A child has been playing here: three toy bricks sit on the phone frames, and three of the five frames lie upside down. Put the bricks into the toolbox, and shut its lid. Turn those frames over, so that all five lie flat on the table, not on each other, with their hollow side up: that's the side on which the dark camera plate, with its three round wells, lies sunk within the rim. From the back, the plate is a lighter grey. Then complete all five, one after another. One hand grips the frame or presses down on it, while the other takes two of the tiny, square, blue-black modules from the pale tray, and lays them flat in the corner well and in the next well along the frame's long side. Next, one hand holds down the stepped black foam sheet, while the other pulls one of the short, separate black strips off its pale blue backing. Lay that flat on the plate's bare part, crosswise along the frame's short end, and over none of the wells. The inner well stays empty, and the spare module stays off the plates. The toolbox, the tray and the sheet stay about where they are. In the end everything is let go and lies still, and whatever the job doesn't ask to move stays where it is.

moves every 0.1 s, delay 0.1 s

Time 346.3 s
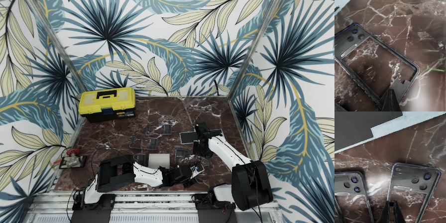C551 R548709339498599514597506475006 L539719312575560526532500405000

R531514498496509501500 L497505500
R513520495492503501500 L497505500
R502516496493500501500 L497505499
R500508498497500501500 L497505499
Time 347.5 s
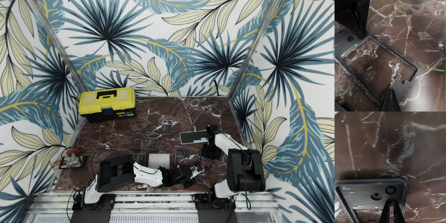C551 R559719336500600499593500463006 L539719312575560526532500405000

R500497502 L497505499
R500497502 L497505499
R500497502 L497505499
R500497502 L497505499
R500497502 L497505499
R500497502 L497505499
R500497502 L497505499
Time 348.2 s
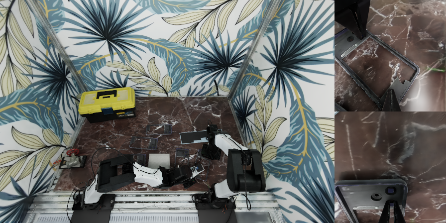C551 R559719336499600499593500463006 L539719312575560526532500405000

R500497501 L497505500
R500498501 L497505500
L497505500
L497505499
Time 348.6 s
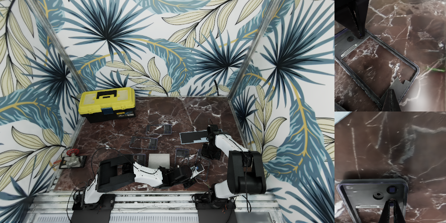C551 R559718336499600501593502463006 L539719312575560526532500405000

L497505499
R501500499499500499508 L497505499
R501500499499500499508 L497505500
R500500499499500500505 L497505500
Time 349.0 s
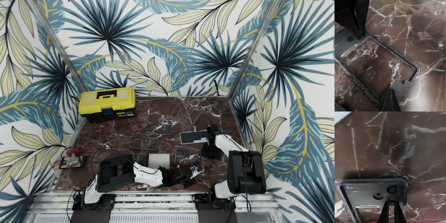C551 R559718336499600501593502463008 L539719312575560526532500405000

L497505499
L497505499
L497505499
R500490503504500500500 L497505499
R500480508510500500500 L497505499
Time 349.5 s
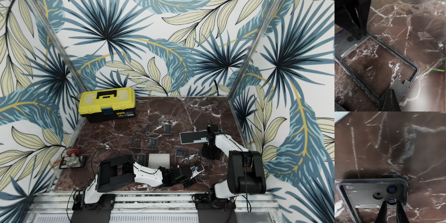C551 R559718336499600501593502463013 L539719312575560526532500405000

R501471512515500500500 L497505499
R501468515517500499500 L497505500
R503474516513490498500 L499499500
R504481519509481496500 L501494501
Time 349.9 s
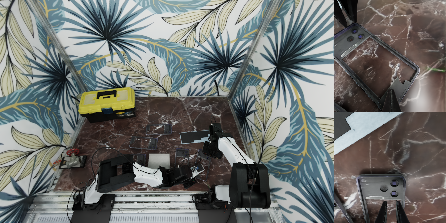C551 R559710339499599515593506464013 L539719312575560526532500405000

R507487525505466493500 L503479501500500499500
R510491529503455491500 L505464501501500495500
R512496531501447489500 L505451501501500491500
R512498530500443488500 L507437501502500488500
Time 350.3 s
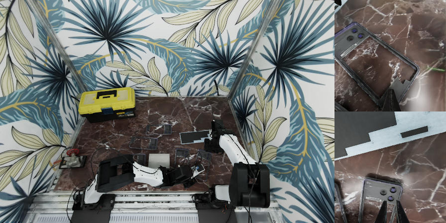C551 R561707344500598519599503486013 L539719312574562526532500405000

R512497532500440488505 L511424504503500483500
R512497533500439488505 L516413506504500478500
R512497532500439488500 L513419531504496482500
R512498529499439488500 L506430555503492489500
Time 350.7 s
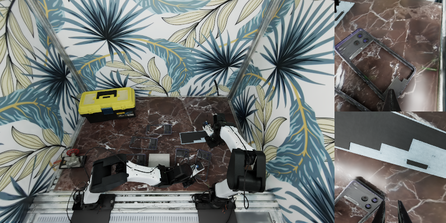C551 R565706354501599517589492545017 L537712312575562526532500405000

R512498528498439488500 L500442580501489495500
R512499528497439489500 L498445592501488497500
R512501526497439489500 L496453590500489499500
R511503523496438489505 L495466585498490502500
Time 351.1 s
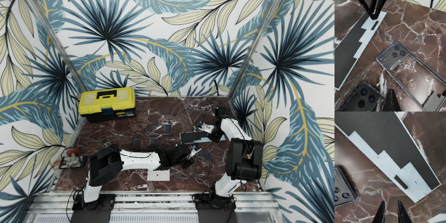C551 R569706363502599516550486586017 L535703337568564536546501411000

R509508517494447492505 L492477581496491504500
R508513513492455494500 L491480581495491505500
R506524504490471497500 L491482572495492504500
R503532496487482500500 L493484562496493503500
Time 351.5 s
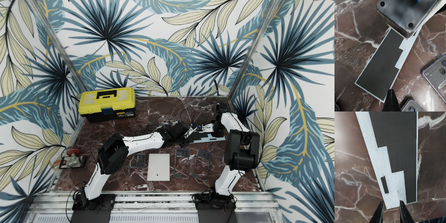C551 R572708369502599512503488599022 L530704365555573540557501418000

R501527493489490501500 L497494536496497502500
R501518495493495501500 L502502517497500501500
R501508497496497500500 L505508504498501500500
R501505498497498500500 L509508503499502499500
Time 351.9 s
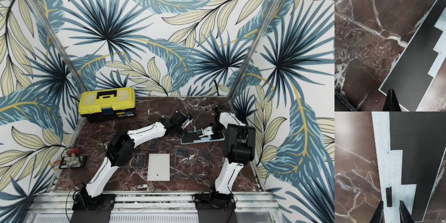C551 R572715368501600503493498600022 L525712376544582537562501422000

R500507498497498500500 L513495506502501495500
R500509497496499500500 L516484509504501493500
R500510496496499500500 L516477510505501491500
R500510496496499500500 L516479510505501492500
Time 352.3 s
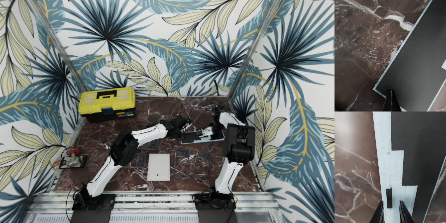C551 R572716367501600502492499600022 L523720375540586532562501422000

R500508497496499500500 L516481509505501492500
R500507497497499500500 L516482509504501492500
R500506497497499500500 L515484509504501493500
R500504498 L515486509504501493500
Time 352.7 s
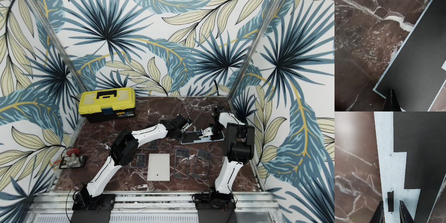C551 R572717367501600500492500600022 L524720375540586533562501421000

R500504498 L514486508504501493500
R501504498 L513486507504501493500
R501504498 L513486507504501493500
R500502498 L513486507504501493500
